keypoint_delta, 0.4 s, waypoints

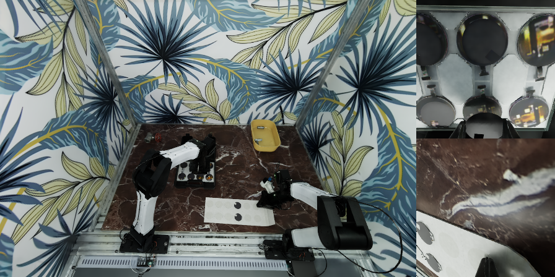R 256 856 320, -50 86 4, 86 51 -5, 0. L -36 826 480, 2 100 7, 100 -1 -3, 33. Camera 870, 0 75 66, 100 -1 0

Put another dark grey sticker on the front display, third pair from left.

R500506495509506494510505493 L500519498491501495500499494
